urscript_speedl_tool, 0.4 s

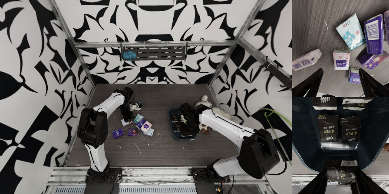R 263 716 278, 4 100 -4, 100 -4 8, 53. L -135 723 403, 1 100 1, 45 0 -89, 80. Camera 801, 0 78 63, 100 0 0

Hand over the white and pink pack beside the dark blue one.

speedl(in_tool([0.000, 0.004, 0.013, 0.01, 0.01, -0.01]), a=5) # right
rq_move(131) # right
speedl(in_tool([0.000, 0.000, 0.000, 0.00, 0.00, 0.00]), a=5) # left
rq_move(16) # left
